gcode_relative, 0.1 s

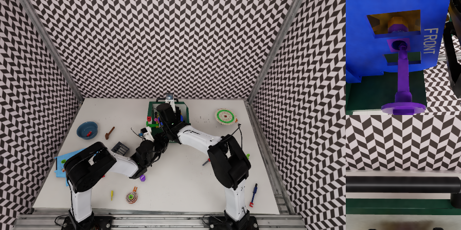R 493 -39 199, 93 -1 -35, -1 -100 1, 42. L 379 -33 142, 85 -53 -7, -1 -14 99, 9. Camera -109 -52 870, 64 0 -77, 0 -100 0

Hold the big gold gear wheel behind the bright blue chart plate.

T1 G91 G1 X1.1 Y-0.9 Z0.5 A0.3 B-0.2 C-0.1 S0.0
T2 G91 G1 X-0.2 Y0.5 Z-0.3 A0.0 B0.0 C0.0 S0.0
